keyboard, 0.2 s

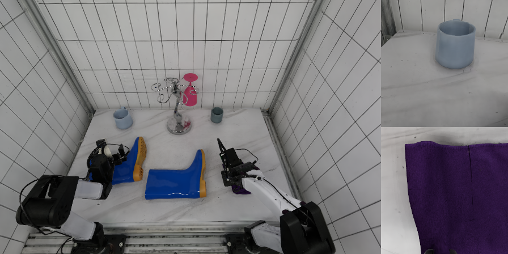R 192 809 378, 14 91 39, 97 -20 14, 8. L -385 766 506, -19 23 95, 98 -4 21, 93. Camera 882, 0 77 64, 100 0 0

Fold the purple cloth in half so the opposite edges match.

R> d22 r11 w4 k2 j8 x8
